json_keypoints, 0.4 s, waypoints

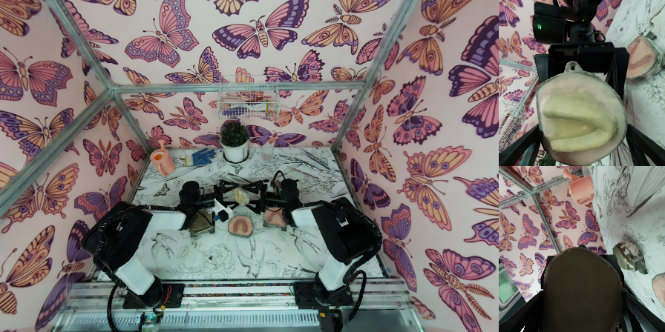R 324 -28 154, 22 97 -8, -34 0 -94, 85. L 328 8 152, 27 -96 -10, -33 1 -94, 95. Camera -49 -48 798, 64 0 -77, -1 -100 -1
{"right": {"points": [297.2, -144.3, 164.4, 341.3, -27.5, 203.7, 305.8, -27.9, 105.0]}, "left": {"points": [296.1, 122.6, 164.4, 309.2, 8.2, 97.7, 347.2, 7.1, 206.3]}}

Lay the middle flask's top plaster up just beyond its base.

{"right": {"points": [297.1, -144.3, 164.4, 337.7, -27.6, 192.2, 310.2, -27.8, 116.6]}, "left": {"points": [294.7, 122.9, 163.3, 308.1, 7.9, 99.1, 344.3, 7.4, 204.9]}}
